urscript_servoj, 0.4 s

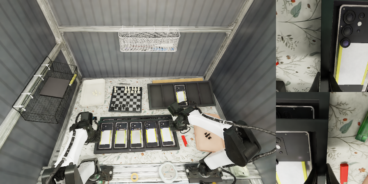R joints 29 87 50 -46 4 28, 237 -181 54, 14 1 -99, 3 -100 0, 17. L joints 7 62 34 -54 2 5, 177 320 61, 16 -1 -99, 3 -100 2, 18. Camera -120 68 883, 63 -2 -78, -2 -100 0
servoj([0.5055, 1.5116, 0.8708, -0.7968, 0.0701, 0.4888]) # right
rq_move(208) # right
servoj([0.1229, 1.0794, 0.5997, -0.9351, 0.0320, 0.0862]) # left
rq_move(207) # left

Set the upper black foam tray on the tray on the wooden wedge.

servoj([0.5143, 1.5040, 0.8345, -0.7528, 0.0801, 0.4973]) # right
rq_move(217) # right
servoj([0.1008, 1.0815, 0.5492, -0.8851, 0.0049, 0.0664]) # left
rq_move(217) # left
